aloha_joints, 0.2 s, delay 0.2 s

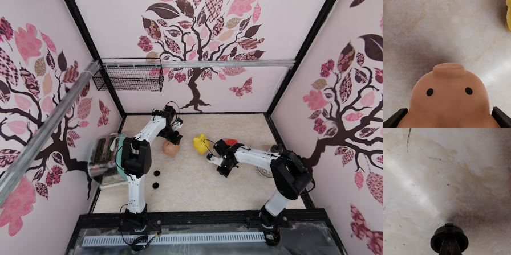R joints 36 97 58 -46 -2 -19, 242 -125 37, 5 7 -100, 82 -58 0, 1. L joints -16 120 105 -67 5 19, 418 168 114, 13 -12 -98, -59 -81 3, 83. Camera -135 62 883, 65 -1 -76, -2 -100 0
[-0.274, 2.090, 1.835, -1.162, 0.095, 0.340, 0.92, 0.622, 1.697, 1.007, -0.801, -0.036, -0.339, 0.01]

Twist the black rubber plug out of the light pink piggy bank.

[-0.290, 2.112, 1.798, -1.172, 0.058, 0.337, 0.46, 0.634, 1.752, 1.014, -0.822, 0.008, -0.338, 0.00]
